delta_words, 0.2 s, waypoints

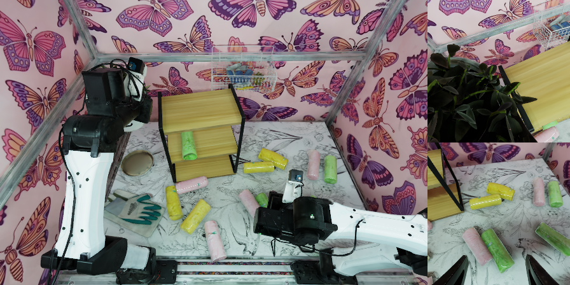R 216 618 300, 14 59 79, 98 0 -17, 66. L -208 377 485, 5 40 91, 96 24 -15, 10. Camera 867, -1 77 64, 100 1 0

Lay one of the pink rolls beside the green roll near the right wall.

R right 0 open 1 L right 17 up 15 near 1 tipaway 1 cw 4 tipright 2 close 10
